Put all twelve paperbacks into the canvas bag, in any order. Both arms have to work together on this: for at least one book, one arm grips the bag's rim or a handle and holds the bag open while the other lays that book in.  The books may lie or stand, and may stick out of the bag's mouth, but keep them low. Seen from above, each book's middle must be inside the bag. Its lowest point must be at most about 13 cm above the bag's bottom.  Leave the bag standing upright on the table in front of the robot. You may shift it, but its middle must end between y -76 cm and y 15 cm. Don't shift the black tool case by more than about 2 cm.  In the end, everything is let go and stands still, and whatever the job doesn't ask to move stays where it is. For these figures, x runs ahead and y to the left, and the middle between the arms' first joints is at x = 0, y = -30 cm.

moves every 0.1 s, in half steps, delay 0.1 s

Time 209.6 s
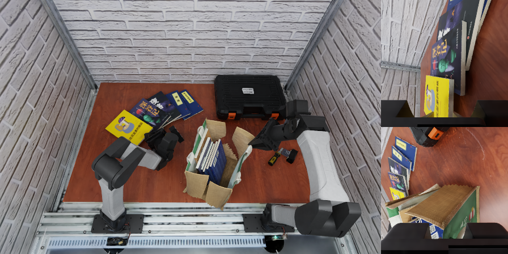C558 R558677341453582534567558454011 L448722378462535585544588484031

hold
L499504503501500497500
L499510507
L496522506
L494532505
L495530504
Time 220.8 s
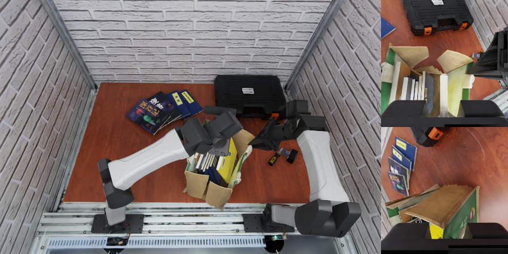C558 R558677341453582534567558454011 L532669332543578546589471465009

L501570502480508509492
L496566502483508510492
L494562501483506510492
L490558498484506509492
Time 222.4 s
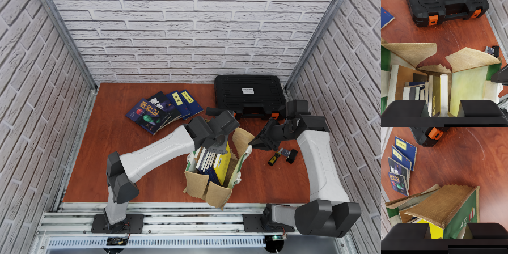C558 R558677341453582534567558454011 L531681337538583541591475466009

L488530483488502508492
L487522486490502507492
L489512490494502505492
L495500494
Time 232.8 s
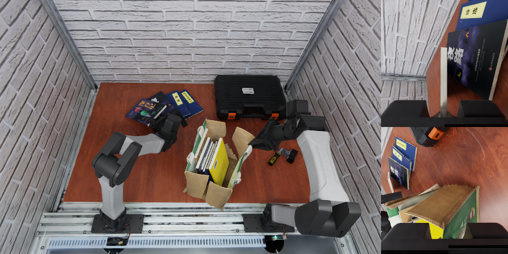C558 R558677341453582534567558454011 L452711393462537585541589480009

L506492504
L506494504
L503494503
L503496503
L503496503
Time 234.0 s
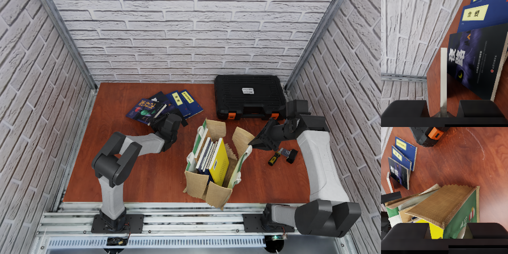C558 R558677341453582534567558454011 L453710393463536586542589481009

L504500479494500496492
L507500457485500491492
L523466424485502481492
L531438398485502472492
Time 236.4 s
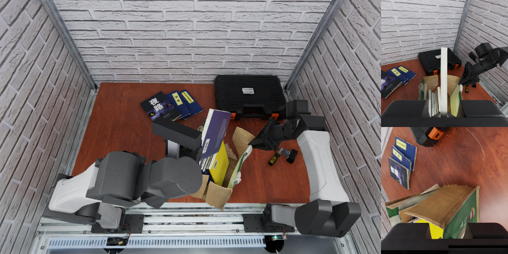C558 R558677341453582534567558454011 L510623305554538575584479450009

L522520486493496490492
L508508508499490492492
L500498515501488493492
L501496517501488493492
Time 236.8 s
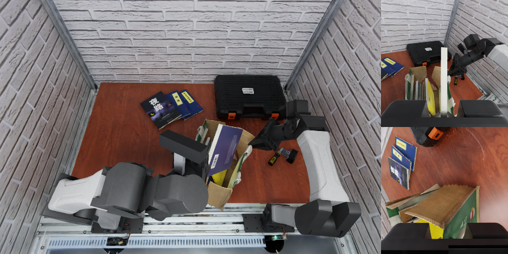C558 R558677341453582534567558454011 L512625301557540572582475449009

L502498519503488497492
L502500519503488497492
L502500514504490498492
L502500514504492498492
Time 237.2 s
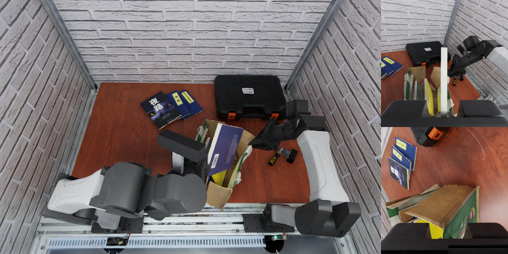C558 R558677341453582534567558454011 L512625301557539572582473450009

L499502513503492501492
L500504511503494503492
L500504504
L501506502
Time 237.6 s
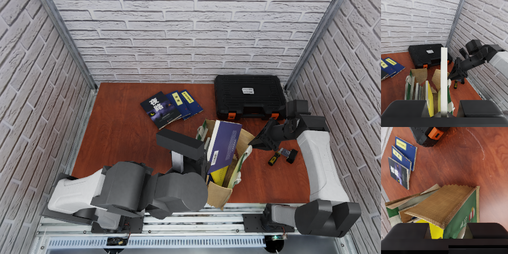C558 R558677341453582534567558454011 L512624303554538575584473453009

L502506499
L504508498
L504506498
L502506499
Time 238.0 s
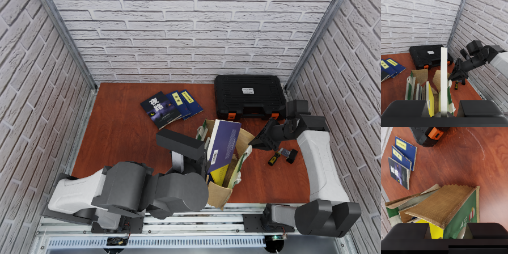C558 R558677341453582534567558454011 L512625303554538575584474453009

hold
hold
hold
hold
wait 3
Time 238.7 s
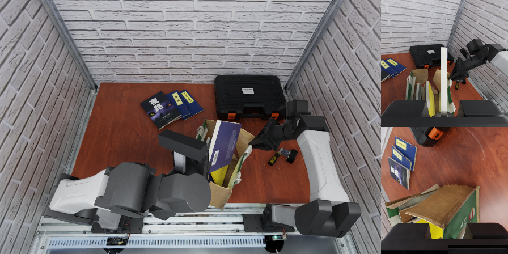C558 R558677341453582534567558454011 L513625303553538575584474453009

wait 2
L509510496493506499492
L519522494487508501492
L532548503478508505492
L543564509473508508492
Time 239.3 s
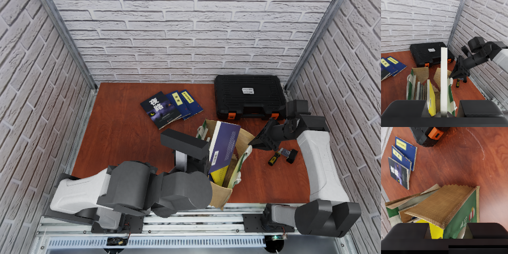C558 R558677341453582534567558454011 L513628304553542574585475453009

L543562507476508506492
L553570505473510508492
L558574503469510505492
L560570506470508502492
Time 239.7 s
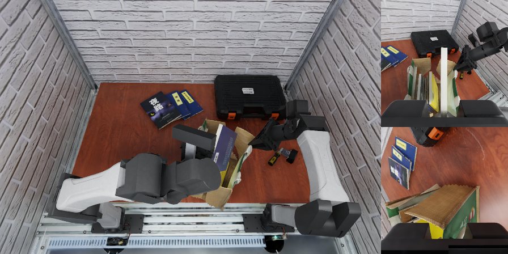C558 R558677341453582534567558454011 L516638308550554568587476456009

L559578509467508504492
L558580507464510503492
L555572506465510500492
L553576507467510499492
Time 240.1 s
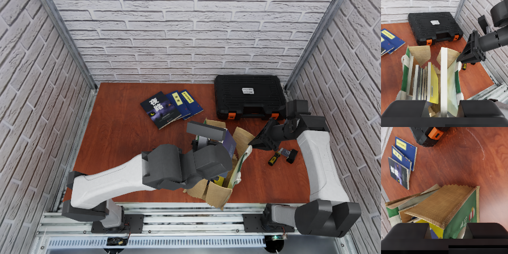C558 R558677341453582534567558454011 L521651312545567559588475460009

L553578507468512501492
L550568504471512500492
L551572510474512501492
L548574514477512502492
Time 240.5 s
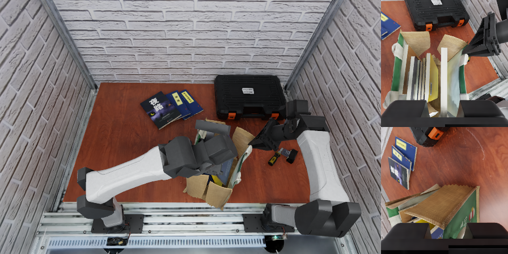C558 R558677341453582534567558454011 L525663316543577548589474463009

L541558508482510499492
L534558511483510501492
L528554509485510500492
L525550511487508499492
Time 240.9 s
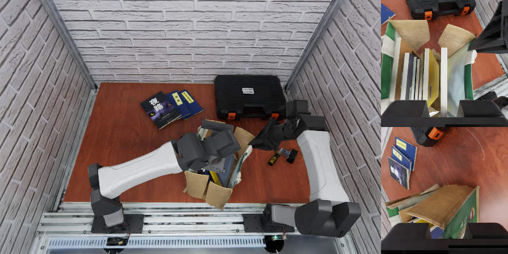C558 R558677341453582534567558454011 L527671319541581542589474463009

L520548511489506500492
L518544507489506500492
L518536505489506500492
L517532503491506500492
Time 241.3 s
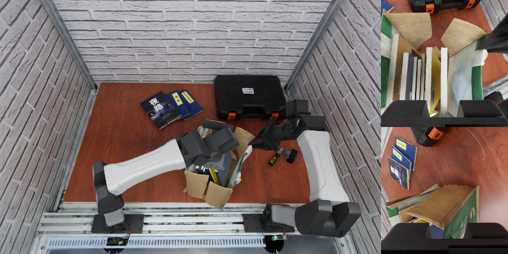C558 R558677341453582534567558454011 L527677322538584539590475464009

L516530502491506500492
L514524498493506499492
L513526499493506499492
L511526500494504501492
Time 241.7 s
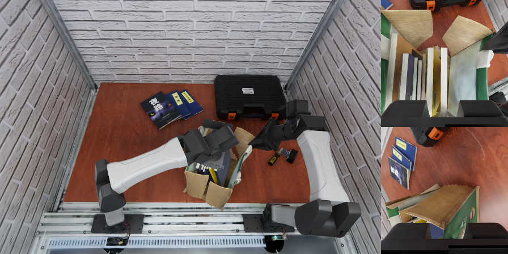C558 R558677341453582534567558454011 L527679323538584538590476464009

L509530500492502501492
L509524500494502501492
L508524499494504501492
L509522496494504501492
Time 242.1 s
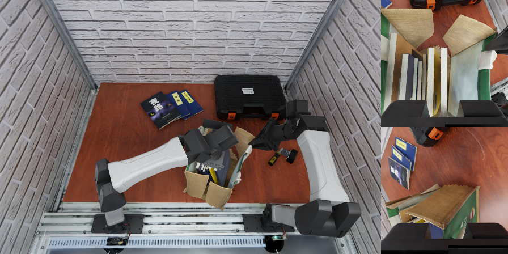C558 R558677341453582534567558454011 L527680324538585538590475465009

L509520496494504501492
L508518494495502502492
L506520495495502502492
L506516495494502501492
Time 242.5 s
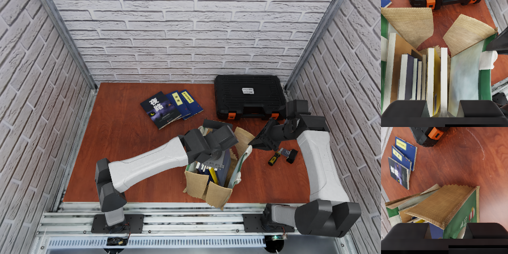C558 R558677341453582534567558454011 L528682323537585536590476465009

L504510494
L503504497
hold
hold
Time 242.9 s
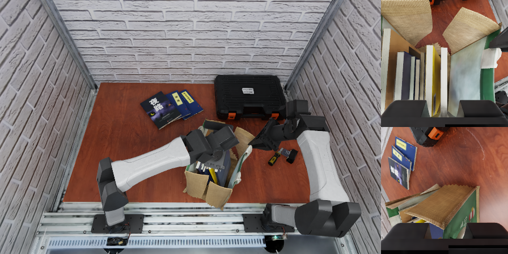C558 R558677341453582534567558454011 L528683323537586535590475465009

hold
L501498502502500499514
L501498502502500499514
L494496501501500502513
L482496499
L472492497497500508500
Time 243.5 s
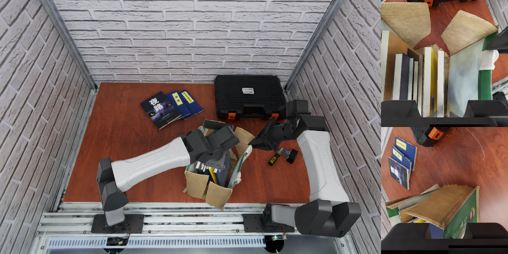C558 R558677341453582534567558454011 L528682324538585536590474465021

L466486493496502511500
L456464485495502513500
L449440479494502516500
L450420481501506517500
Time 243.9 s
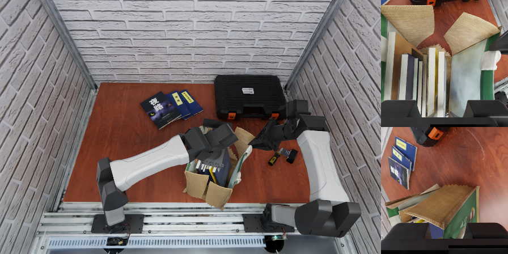C558 R558677341453582534567558454011 L526675324538585536590474465021

L450418485505510522500
L433444527521518532500
L416468566534524542500
L389490611546528554500
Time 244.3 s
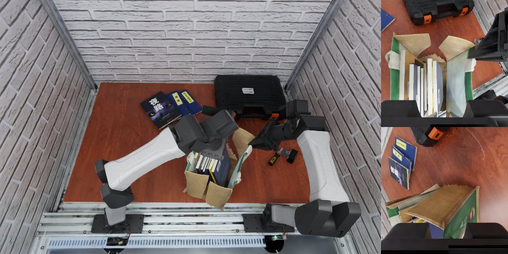C558 R558677341453582534567558454011 L523662327540582541588479456021

L378494644557530558500
L376490658562532560500
L379482657565534558500
L383464651567534551500
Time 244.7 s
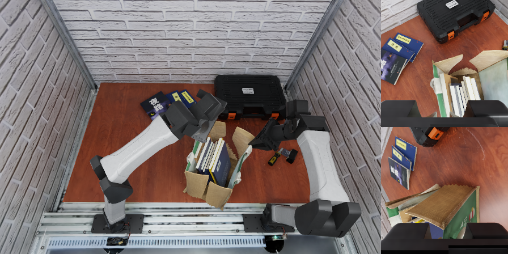C558 R558677341453582534567558454011 L503665354522577559581519444021

L389448648569534546500
L405464632564528535511
L423486617559522529511
L446532594547518523505
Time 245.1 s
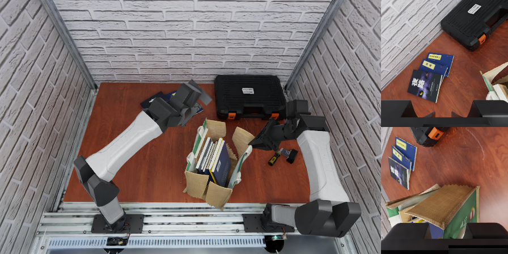C558 R558677341453582534567558454011 L487667374518564575569546444033

L462562582540514517500
L464584577540514517500
L464588575540514517500
L466570570549516522500
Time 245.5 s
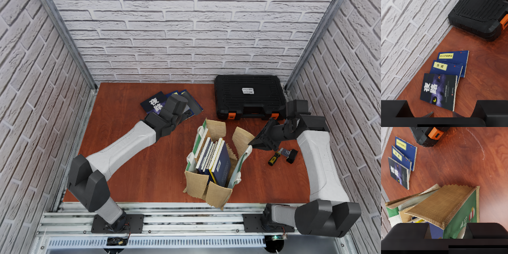C558 R558677341453582534567558454011 L479686383514558580560559446031

L472546565555518526500
L485530555560522530500
L487526545558522536500
L486540537549518535500
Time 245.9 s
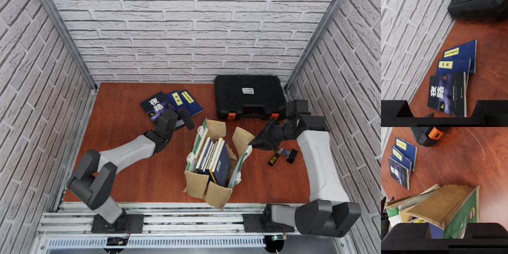C558 R558677341453582534567558454011 L474700389517542589545577456031

L483550530541514532500
L486568528527510525500
L492584526513506518500
L497574519503504512500
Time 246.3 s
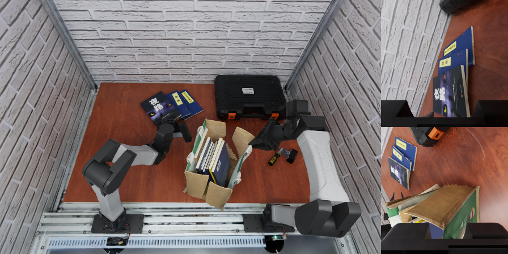C558 R558677341453582534567558454011 L471714393516534593531588463031

L498562510497502508500
L499532503
L501514502
L500506500
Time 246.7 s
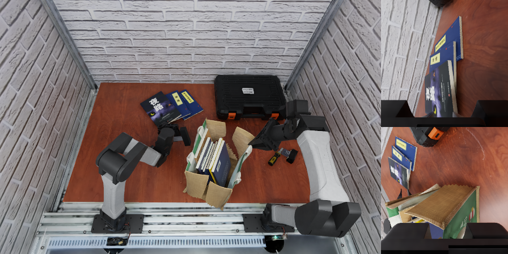C558 R558677341453582534567558454011 L470721394515534593529588463031

L499508498
L499512498495500504500
L498514496494500505500
L498514496495500504500
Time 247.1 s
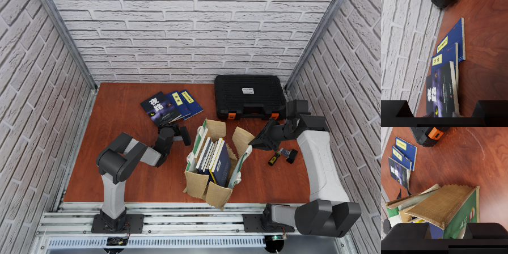C558 R558677341453582534567558454011 L470721394515534593529588463031

L498514496495500504500
L498512496495500504500
L501510497
L501506497
hold
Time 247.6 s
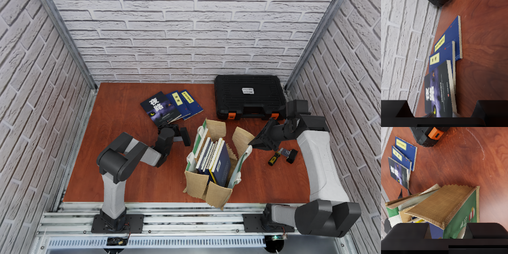C558 R558677341453582534567558454011 L470722394515535592527588462031

hold
L503498501
L503496501
L503496501
L503496501
L501496502
L501496502
L501496502
L501496502
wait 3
L502502504502502499500
L503506507504502498500
L499518512
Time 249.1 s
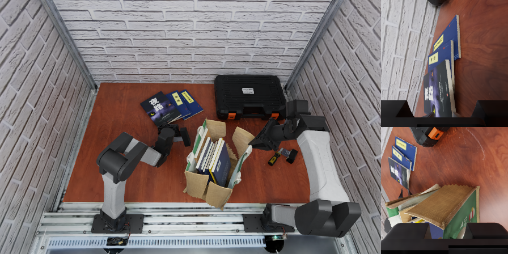C558 R558677341453582534567558454011 L470723394515536592527588461031

L495526513
L488522516502502499500
L480512520
L480498524505502496500
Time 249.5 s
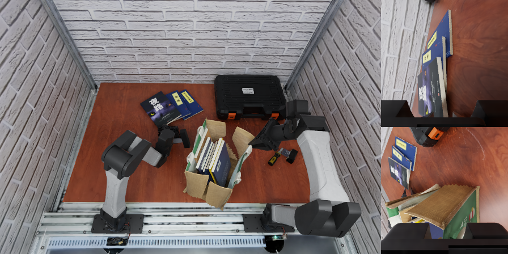C558 R558677341453582534567558454011 L468728395515538591526588459031

L479494527505504496500
L474496531504504498500
L470498535504506498500
L462498543
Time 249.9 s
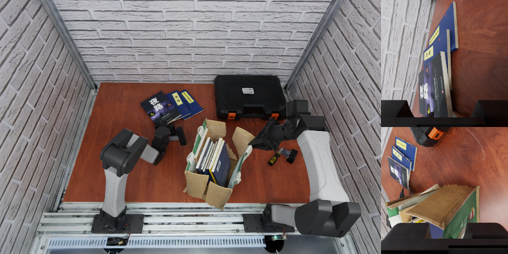C558 R558677341453582534567558454011 L465728399517538591526587459031

L455498546
L449496549
L449498547
L450500544501502502500
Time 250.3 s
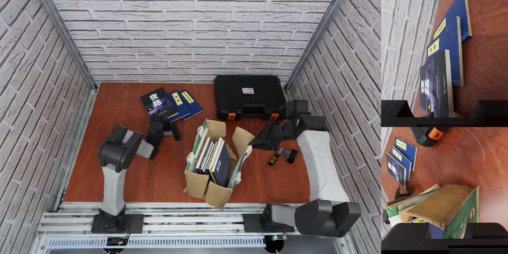C558 R558677341453582534567558454011 L456727407517536592527588461031

L451504542
L454506538
L455510536497500503500
L463510525
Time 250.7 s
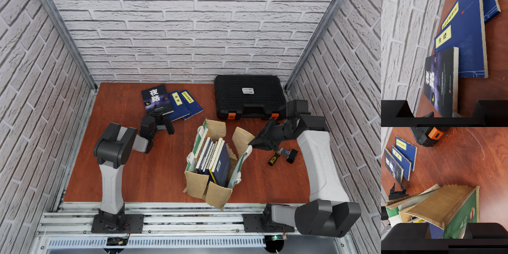C558 R558677341453582534567558454011 L449726414516534593527589463031

L470512516496498502500
L488508492
L501502478494502501500
L528500474494508501500
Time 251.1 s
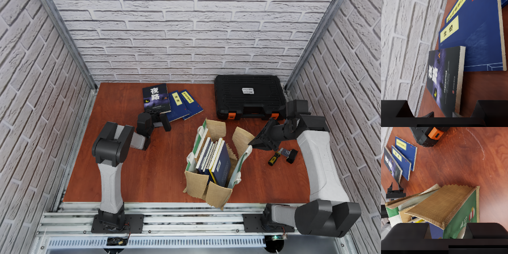C558 R558677341453582534567558454011 L446725416515534593527589463031

L547496473492512501500
L546486480496512502500
L549476487500512500500
L541474495502510499500
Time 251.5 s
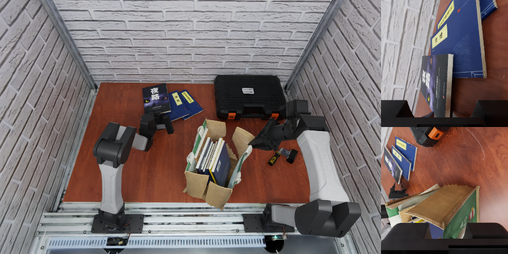C558 R558677341453582534567558454011 L453727413520538590524588458031

L536476497502510499500
L531472501504510498500
L531468506504508498500
L524468505505506498500
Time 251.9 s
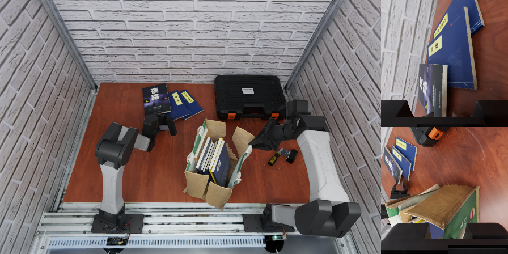C558 R558677341453582534567558454011 L457727412523539589522587456031

L522466505505506498500
L521468504505506498500
L522466505506506499500
L525464506508506499500
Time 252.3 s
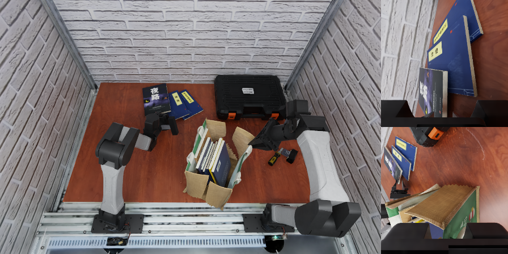C558 R558677341453582534567558454011 L459727413525539589522587456031

L521466504506504499500
L514470502505504498500
L508472503
L503472503
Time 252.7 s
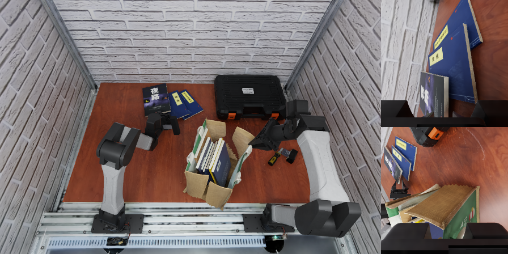C558 R558677341453582534567558454011 L462726413527538589521587456031

L503472503
L503472503
L503474503
L502478504
L501488502
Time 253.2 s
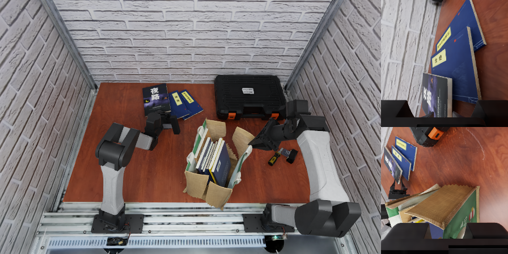C558 R558677341453582534567558454011 L462723413528536589521588458031

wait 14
L498508501
L495512504
L496516506498502501500
L497522508499504503500
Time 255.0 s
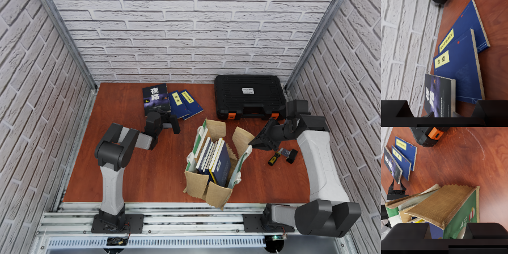C558 R558677341453582534567558454011 L463722414529535589521588458031

L495526509
L491534509498504501500
L490540507
L492540506
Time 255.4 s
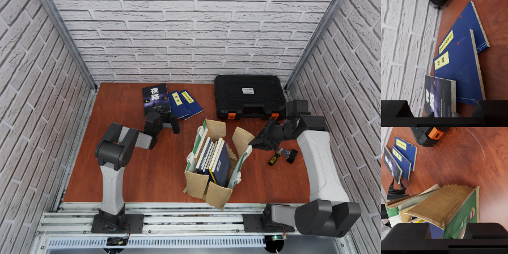C558 R558677341453582534567558454011 L462724414530536588520588457031

L497536503
L500532504
L498530505
L498530505
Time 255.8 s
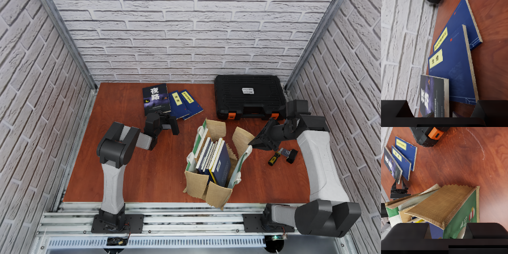C558 R558677341453582534567558454011 L462727414530537588520588456031

L497530503
L497530503
L497530503
L497534503
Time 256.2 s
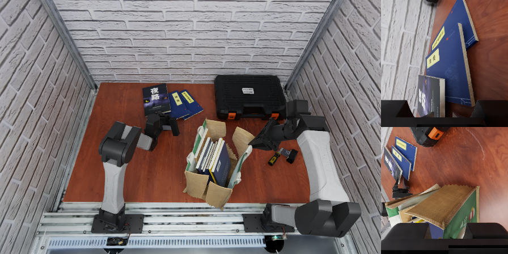C558 R558677341453582534567558454011 L462728415531536588520588457031

L496538502
L500500500500500500500
L500500500500500500500
hold
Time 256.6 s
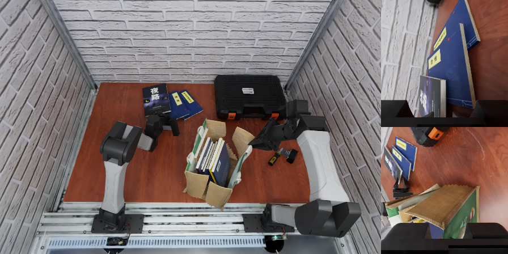C558 R558677341453582534567558454011 L462728415531534589520589459031

hold
L498506505
L499510512496502502500
L496510521
L493512527
L488518527
